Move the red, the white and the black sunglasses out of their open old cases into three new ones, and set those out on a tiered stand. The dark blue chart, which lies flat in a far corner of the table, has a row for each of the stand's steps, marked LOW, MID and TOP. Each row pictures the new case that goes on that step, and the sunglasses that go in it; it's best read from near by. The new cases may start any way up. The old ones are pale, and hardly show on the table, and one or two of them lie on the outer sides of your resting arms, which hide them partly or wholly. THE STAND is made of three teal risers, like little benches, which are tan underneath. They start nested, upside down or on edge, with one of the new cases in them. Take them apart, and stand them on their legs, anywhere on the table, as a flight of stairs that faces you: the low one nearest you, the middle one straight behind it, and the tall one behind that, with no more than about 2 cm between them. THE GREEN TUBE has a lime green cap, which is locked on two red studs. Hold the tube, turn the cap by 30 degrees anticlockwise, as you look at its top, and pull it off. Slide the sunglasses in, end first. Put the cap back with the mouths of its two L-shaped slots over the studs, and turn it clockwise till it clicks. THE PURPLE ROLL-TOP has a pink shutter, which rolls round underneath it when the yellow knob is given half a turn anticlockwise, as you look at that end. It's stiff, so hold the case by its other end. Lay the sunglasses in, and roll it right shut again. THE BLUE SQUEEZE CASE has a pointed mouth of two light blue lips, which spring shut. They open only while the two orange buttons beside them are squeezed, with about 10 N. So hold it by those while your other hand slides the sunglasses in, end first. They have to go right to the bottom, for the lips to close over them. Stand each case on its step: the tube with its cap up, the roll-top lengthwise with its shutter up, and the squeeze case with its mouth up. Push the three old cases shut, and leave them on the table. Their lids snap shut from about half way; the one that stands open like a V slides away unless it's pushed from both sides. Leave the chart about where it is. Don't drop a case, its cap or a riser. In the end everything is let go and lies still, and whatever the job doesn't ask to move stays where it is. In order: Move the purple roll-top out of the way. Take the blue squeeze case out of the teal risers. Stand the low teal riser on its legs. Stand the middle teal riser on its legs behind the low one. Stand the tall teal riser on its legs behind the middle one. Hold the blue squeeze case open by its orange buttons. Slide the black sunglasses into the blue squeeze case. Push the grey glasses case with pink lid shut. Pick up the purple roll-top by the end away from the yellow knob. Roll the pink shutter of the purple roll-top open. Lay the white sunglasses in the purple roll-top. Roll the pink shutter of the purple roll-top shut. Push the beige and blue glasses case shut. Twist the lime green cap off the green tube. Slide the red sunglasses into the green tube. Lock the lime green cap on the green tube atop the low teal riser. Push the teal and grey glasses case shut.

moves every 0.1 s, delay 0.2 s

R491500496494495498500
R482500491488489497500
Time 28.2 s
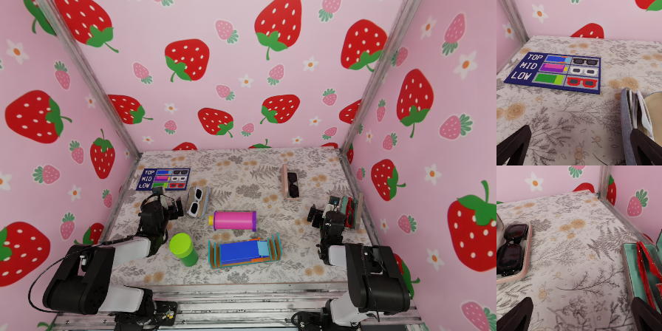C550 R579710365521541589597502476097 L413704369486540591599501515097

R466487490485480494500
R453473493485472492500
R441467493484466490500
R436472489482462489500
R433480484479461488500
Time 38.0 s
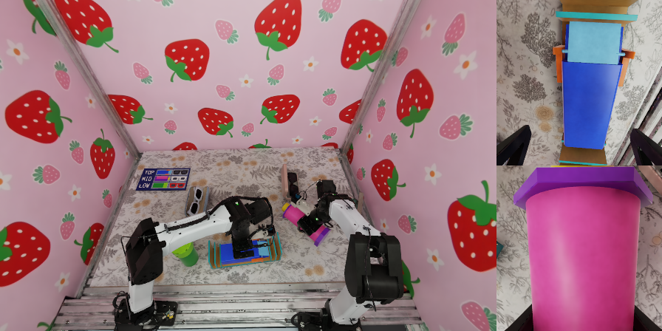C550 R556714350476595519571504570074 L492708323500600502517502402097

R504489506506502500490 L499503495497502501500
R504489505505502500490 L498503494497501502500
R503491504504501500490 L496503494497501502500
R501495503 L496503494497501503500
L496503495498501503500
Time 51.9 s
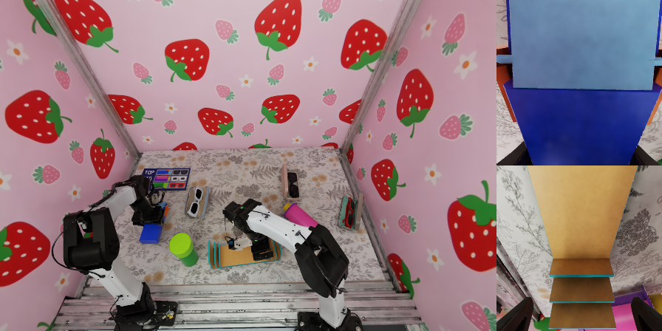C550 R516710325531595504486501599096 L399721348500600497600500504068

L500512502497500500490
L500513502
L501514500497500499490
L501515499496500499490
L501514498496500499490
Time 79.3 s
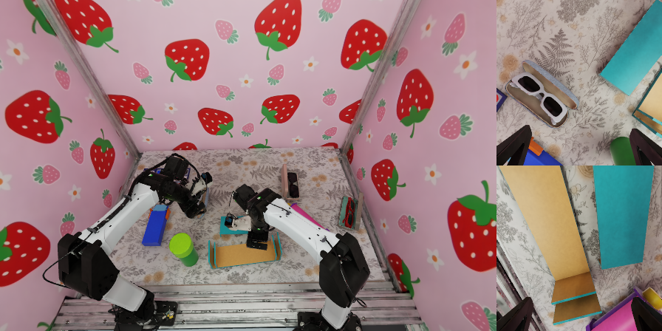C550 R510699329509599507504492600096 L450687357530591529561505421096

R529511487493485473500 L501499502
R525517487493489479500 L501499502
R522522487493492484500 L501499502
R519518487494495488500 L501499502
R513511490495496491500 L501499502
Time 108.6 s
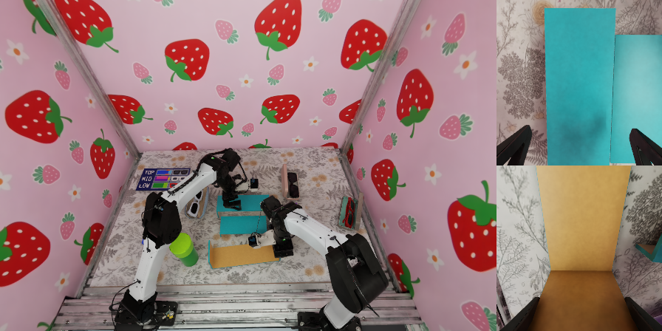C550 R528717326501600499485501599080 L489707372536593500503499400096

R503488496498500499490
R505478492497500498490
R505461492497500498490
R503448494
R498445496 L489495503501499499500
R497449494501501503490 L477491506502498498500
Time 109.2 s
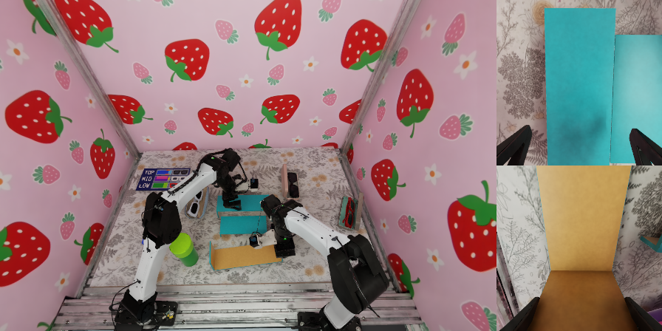C550 R530708325504600497485503599080 L489707372536593500503499400096

R499458476499502503490 L466481513505494496500
R500463462498504503490 L460464519509491493500
R497464449499506506490 L462438531515484486500
R494466441499507509490 L465422538519479481500
R492473437498511513490 L470414541520474475500
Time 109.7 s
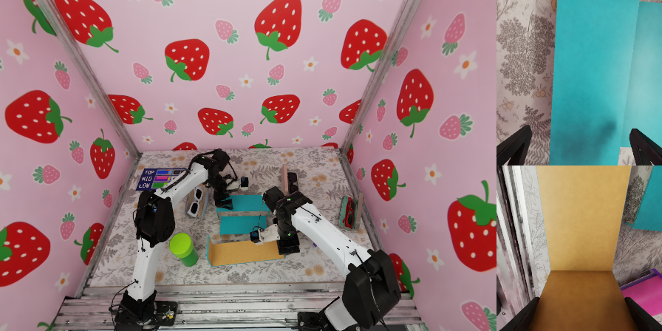C550 R531695319502600500487500599080 L475706377537593505513500401096

R489478438497514516490 L474412541518471471500
R484485451498517521490 L482411536516472467500
R478488463500519525490 L489409532515473463500
R473490480501522530490 L494406524514477460500
R467489493503523535490 L497401519514480458500
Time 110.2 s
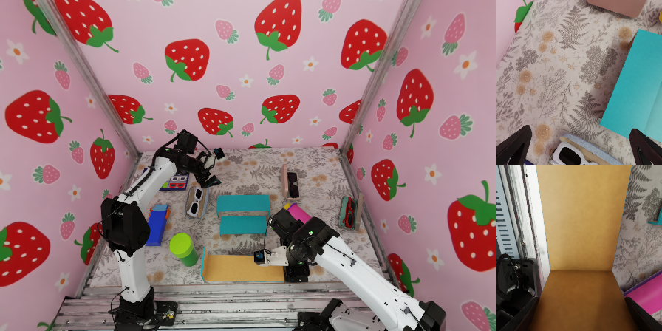C550 R531688296486599504503497600080 L462678392556572542553508416096

R465486505504522537490 L500397510513484456500
R464483512504519537490 L502396502513488454500
R465479518504517535490 L504397489512493453500
R466477521504514533490 L506397481511497453500
R467473522505512532490 L508399469510503453500
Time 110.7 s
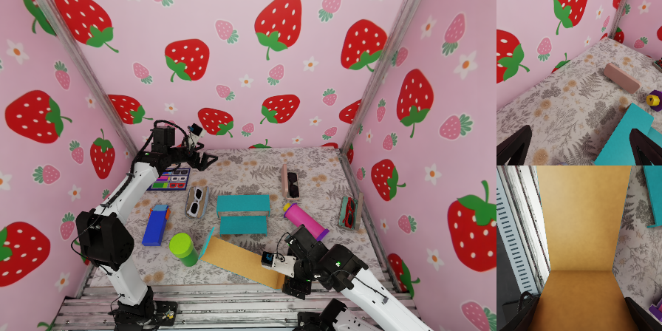C550 R527688295461591513528499596080 L461654396570539560569487429096

R468470524506510532490 L509401460510507454500
R468465525506509533490 L511410446509513455500
R469461527507508534490 L512416437509517457500
R469456528507507536490 L515427426508522461500
R469452529508507537490 L518435418508525464500
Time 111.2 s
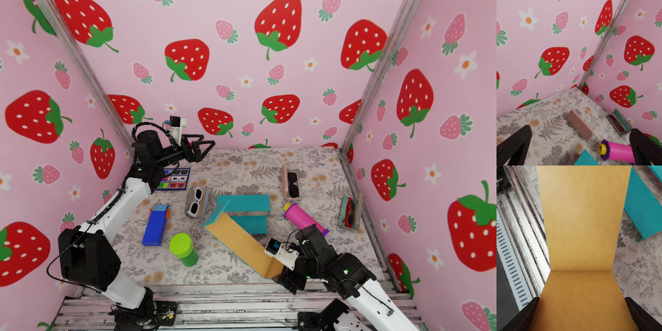C550 R522686300442578522545509589080 L465632385581497558551455426096

R469442532509506542490 L521449413508527468500
R469434534510505545490 L521460413509527472500
R472425536511504548490 L521475423508524478500
R474419535512502549490 L521486433508521483500
R477417530514499548490 L521496448507516487500
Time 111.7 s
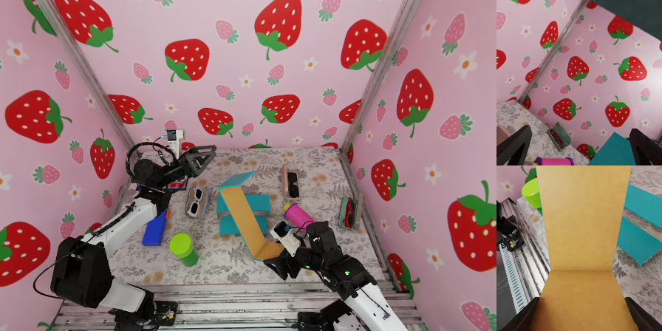C550 R516677312420549534553533578080 L478625358590466528504443418096

R480416525515497545490 L523505462505512489500
R482418518516494541490 L522512480502508493500
R485422514517493538490 L521517492500504495500
R485428510519493535490 L510506497501500495500
R485433506520493533490 L502496497502498495500
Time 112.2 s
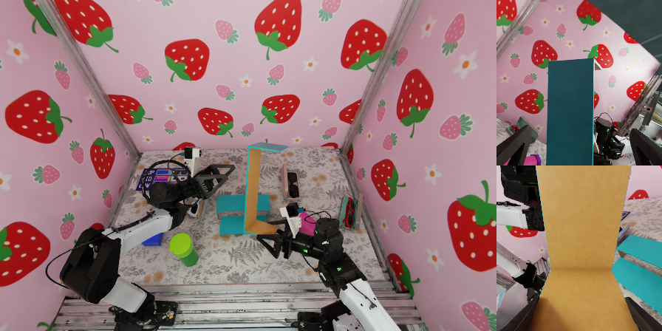C550 R510665322409513538539554575080 L489632348591461513487443419096

R482439504522494529490 L496489497503497495500
R477445503523494526490 L495488497503497495500
R473463502519495519490 L495489497503497495500
R472478502514497514490 L495489497503497495500
R483476499514499511490 L496491497502497496500
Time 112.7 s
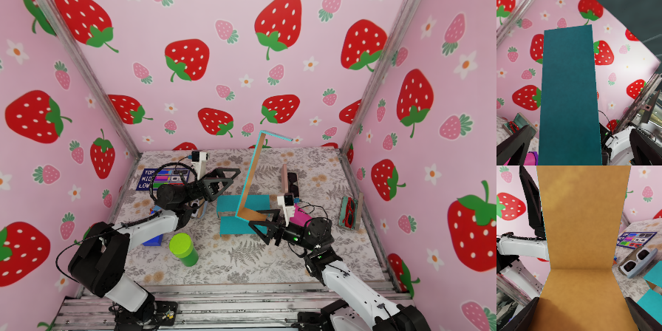C550 R500662329406489532519562576080 L490633348591460513486444418096

R493470497515500510490 L497493497501498497500
R501463497516502510490 L498494497
R501464496515501509490 L498494497
R501468496514501507490 L498494496
R500471496513501507490 L499497497
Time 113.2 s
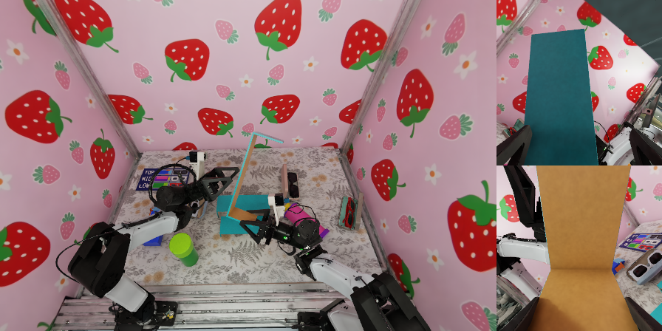C550 R497662329406486531516561577080 L490631348589457515487445418096

R500473496512501506490
R500476496511500505490
R501480498508500504490 L501502501
R501484499506500503490 L501502501
R501490499504500502490 L501502501
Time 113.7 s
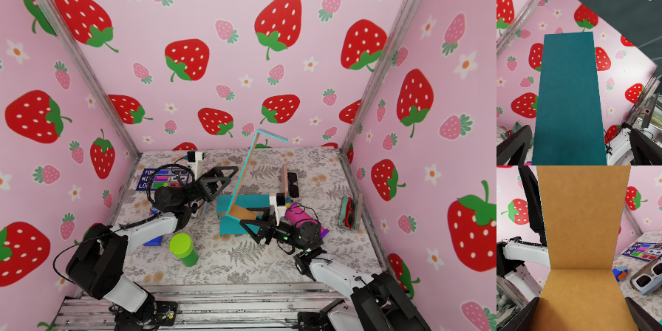C550 R497658329407480531514557581080 L489630347589456514486446417096

R501496499 L501502501
hold
L501502501
L501502501
hold
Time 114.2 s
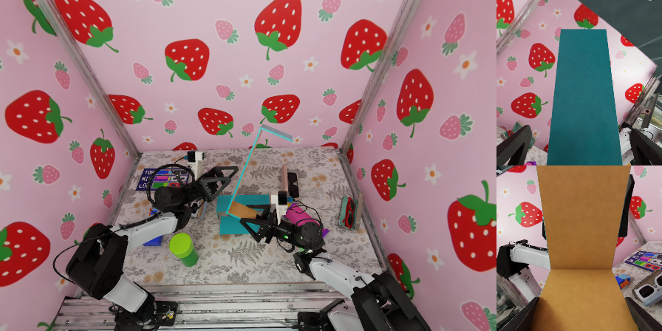C550 R497655328408476530513553584080 L489630347589456514486446417096

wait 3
R500502501
R499503501
R499503501
R499503501
R500502501
hold
hold
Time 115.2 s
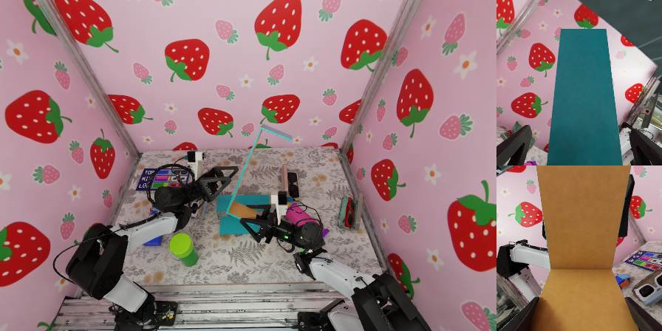C550 R497655328407477530513554583080 L490631347589457514486445418096

L503500500
L505498500499501500500
L507496500498501500500
L508494500499501499500
L508491501499501498500
L507489502
L507489503
L506489503
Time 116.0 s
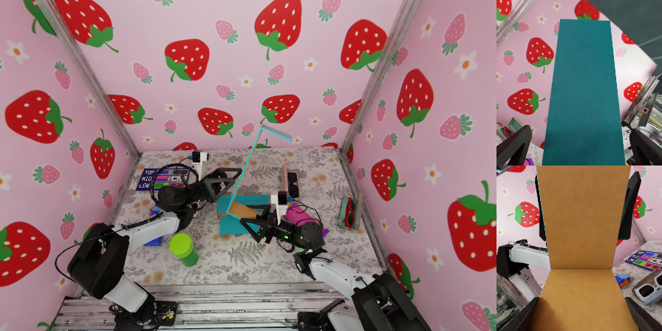C550 R497655328407477530513554583080 L493631346590458512484443419096

L507489504
L507489505500498498500
L507489505
L506489505500498498500
L507489505501497498500
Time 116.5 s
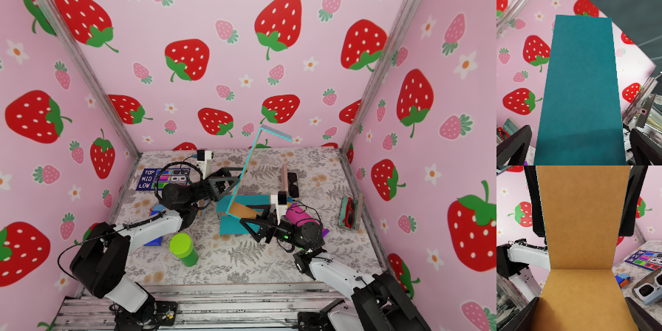C550 R497655328407477530513554583080 L497629346590458511483442420096

L507489506501497498500
L507489506501497498500
L507489505501497498500
L507489505501497498500
L507489505502497498500
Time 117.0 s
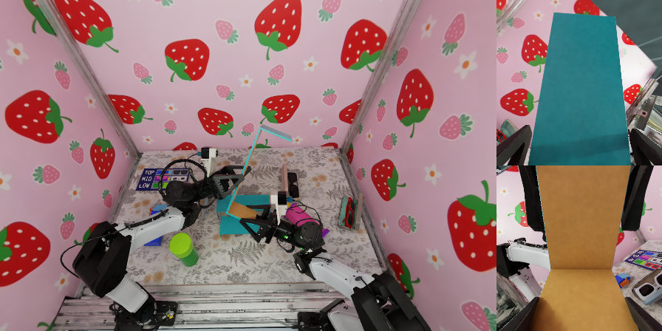C550 R497655328407477530513554583080 L500628346590458511483442421096

L504490505502497498500
L504490505502497498500
L505489503502498497500
L504489503502498497500
L501490503502497497500
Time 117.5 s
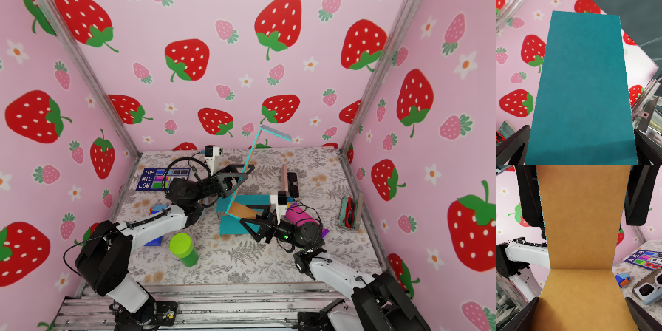C550 R497655328407477530513554583080 L503626347590458511482442421096

L499491503502497498500
L498491503502497498500
L498491503502497498500
L498490502502497497500
L498491501502498498500
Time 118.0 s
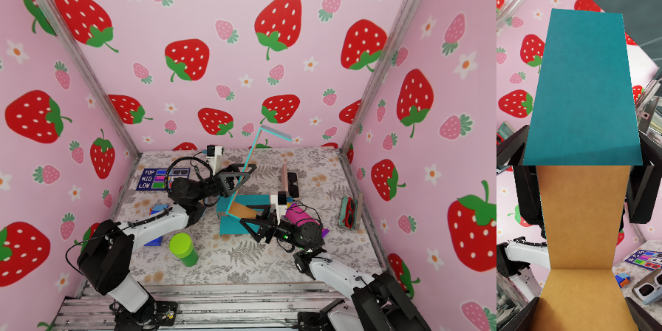C550 R497655328407477530513554583080 L503626347590458512483441421096

L498493501
L499495500
L499497500
hold
hold
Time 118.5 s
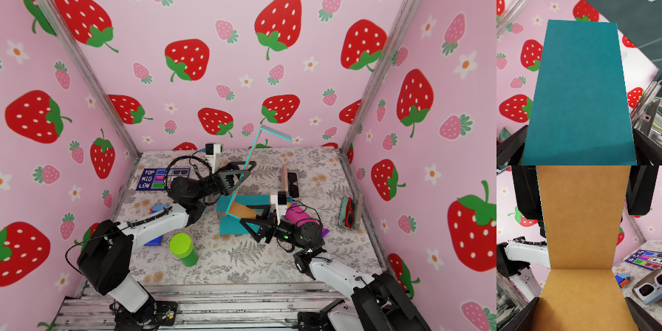C550 R497655328407477530513554583080 L503624348589456513483443419096

hold
L499499499500500500460
L499499499500500500460
L499499499500500500460
L499499499500500500460
L499499499500500500460
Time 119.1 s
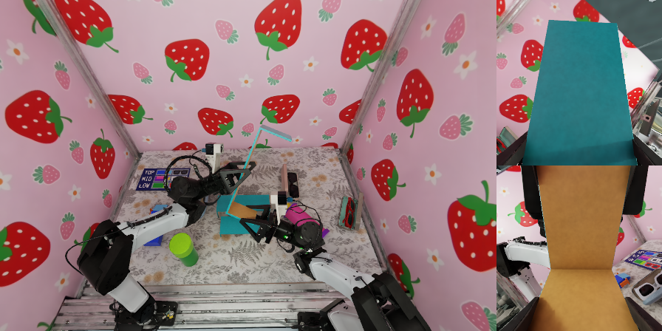C550 R497655328407477530513554583080 L503624348589456513483443420080

hold
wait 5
R500500500500500500518
R500500500500500500518
R500500500500500500516
R499504500 L499498498
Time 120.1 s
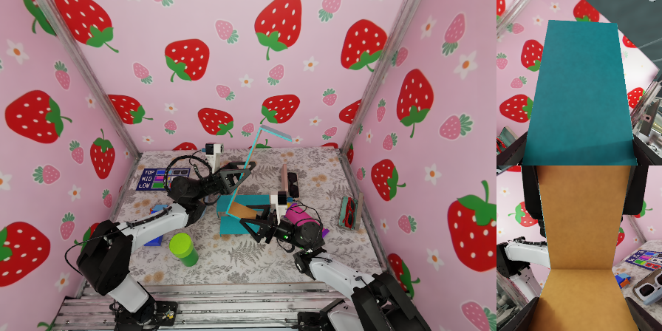C550 R497654328408475529512552584096 L503625348590458513484442420080

R499506501 L498496497502500498490
R500506501497500499500 L498497497502500498490
R500506501497501499500 L498497497
R500506501497500499500 L498497498
R500506501 L499497498
R500505501 L499498499
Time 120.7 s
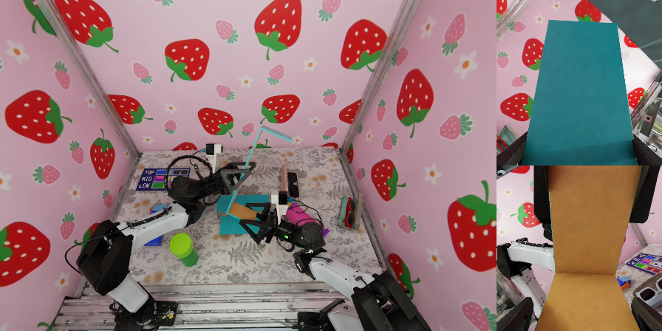C550 R497654328408475529512552584096 L503625348589457513484443420080

R503505498 L501505507501497505490
R507505496 L503511514502493511490
R510505494 L503521522505488519490
R512504493 L501528528508485525490
R513501492 L497536536512483531490
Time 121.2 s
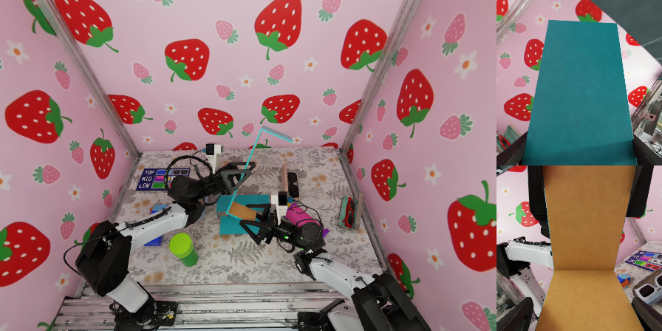C550 R498657329408478531515555582096 L504627349592464516492443418080

R512496489503497501500 L494544544515482536490
R511492484506495502500 L491557552518483541490
R511489482507495502500 L490567554518486545490
R512496486504496501500 L495573546515495547490
R512498488503497501500 L497579542513501548490
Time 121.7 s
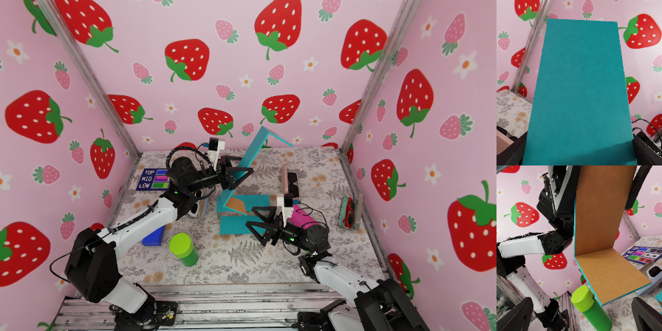C550 R502658327408478531515555582096 L500636362595494531526461412080

R514499487503496501500 L495588541511508548490
R516500485503496501500 L491593538509513548490
R523502485502498501500 L489596534506519545490
R527503485502499501500 L488597528504524542490
R520501488 L489589521501524534490
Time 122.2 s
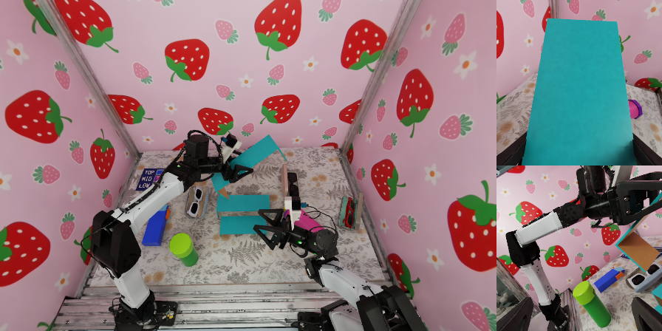C550 R510660325408478532515555582096 L498662383586543529533498406080

R509499489503497501500 L490580515499523526490
R501497490503496500500 L492567507497519518490
R500499492502497500500 L494554504497516513490
R500500494 L496548501496513509490
R500500495 L497546501495510506490
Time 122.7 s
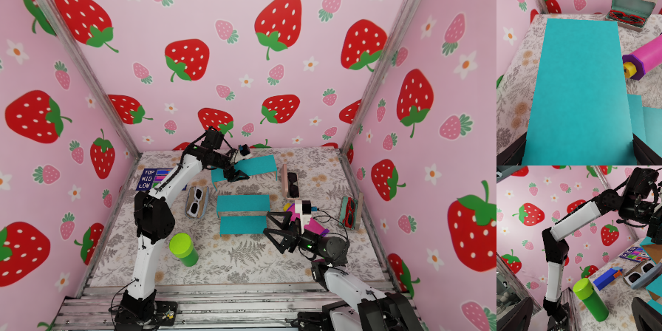C550 R514660324408477531514554583096 L496686394575565515512509401080

R500500496 L497547497494508504490
R500499498 L496549496492506503490
L497538494493504502490
L498529495493503501490
L499523495493503500490
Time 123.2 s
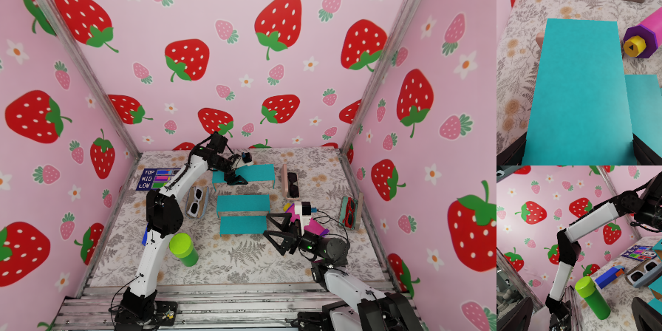C550 R514660322407476529513554583096 L495697395572569511505510401080

L499518495494503500490
L499517495494502499490
L499515495494502499490
L499513495494502499490
L500511494494502499490
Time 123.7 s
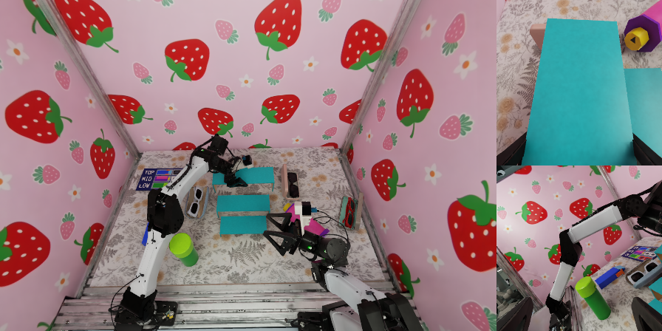C550 R514659322407476529513554584096 L495699395571569510505509401080

L501505494496502499490
L502497495
L503491497
L502491499
L502492499
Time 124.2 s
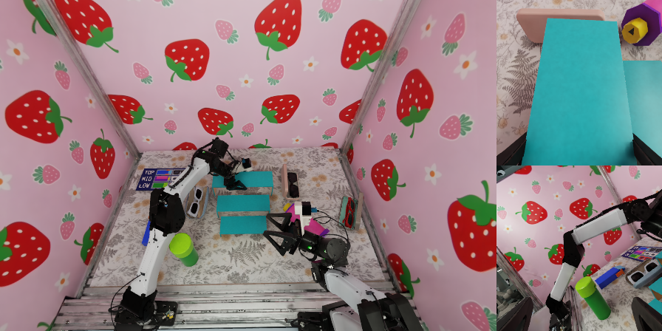C550 R514659322407476529513554584096 L495704394572570505503503400080

L501493500
L501494500
L501495500
L501495500
L500495500
L500495500
L500495501
L500495500
L499495501
L499496501
L500496500
L500496500
L500496500
hold
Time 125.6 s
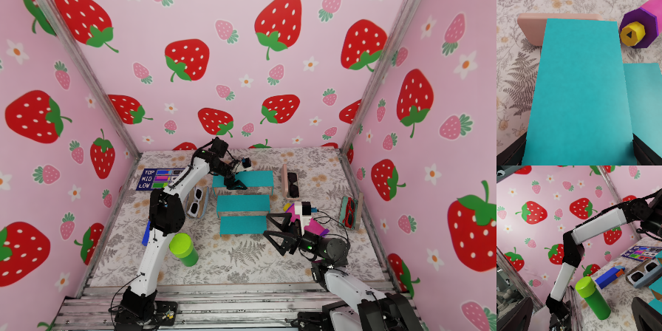C550 R514660322407476529513554583096 L495702394572569505503504400080

hold
L500503500
L499503500
L500512502
L501521503499500502490
L502526502
L501530502498500503490
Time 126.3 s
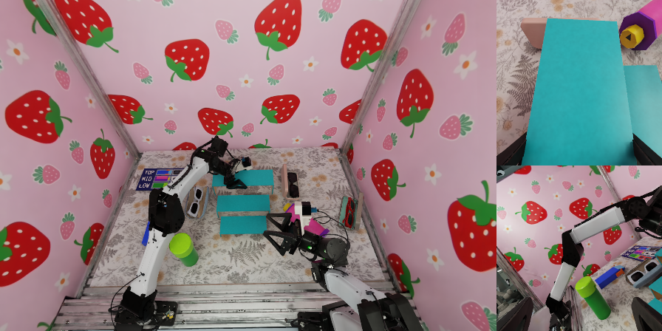C550 R514660322407477529513554583096 L495701394573568506503505400080

L500533501497499503490
L500533501497499503490
L499535500497499503490
L499532500497500503490
L500527500498500503490
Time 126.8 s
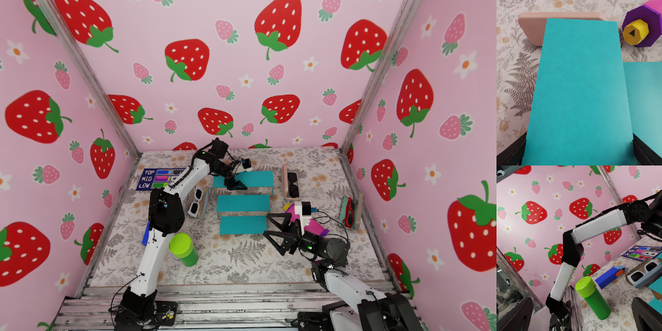C550 R514660322407477529513554583096 L495705394572569505503505400080

L500522501498500502490
L500522500498499503490
L499523500497499503490
L499523499497500503490
L499521499497500503490
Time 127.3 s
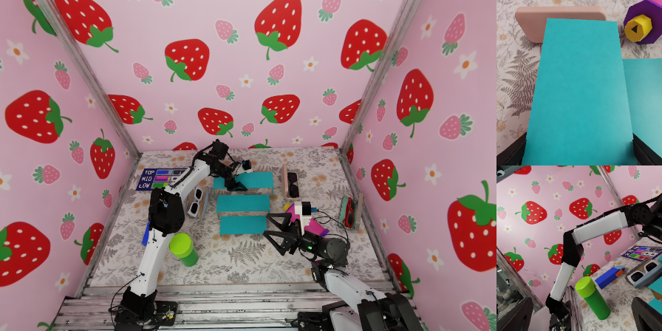C550 R514660323407476529513554583096 L495707394572569506503505400080

L499521499497500503490
L500520499497500502490
L500518499497500502490
L500512499
L500505499
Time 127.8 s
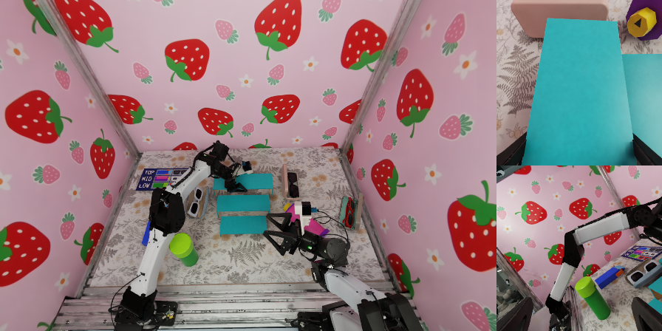C550 R514660323407476529513554583096 L495711394571570505503503400080

L500502499
L500502499
L500502499
L500502499
L500502499
L499502499
L500502499
L499502499
hold
L499502499
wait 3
L500502499
L499502499500500500518
L499501499500500500518
L499501499500500501516
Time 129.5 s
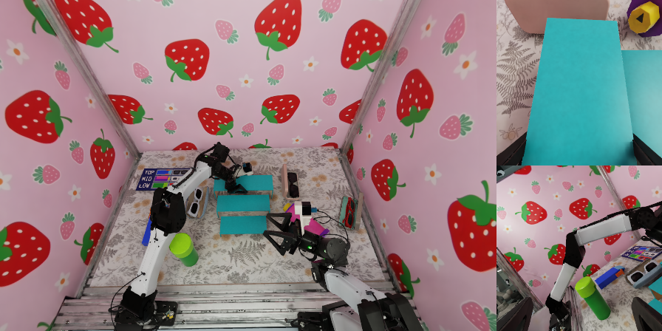C550 R514660323407476529513554583096 L495712394571570504503503400088

L500496500
L500496500
L500496500
L500496500
L500497500
L500497500
L500497500
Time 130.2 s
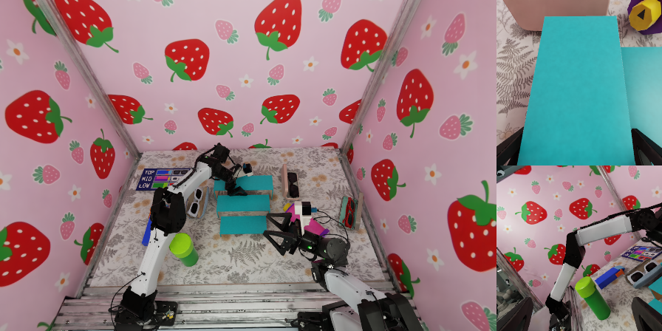C550 R514660323407476529513554583096 L495713394571571504503503400096

L496493500
L492490499
L489487499
L486483499
L485480498500500499500
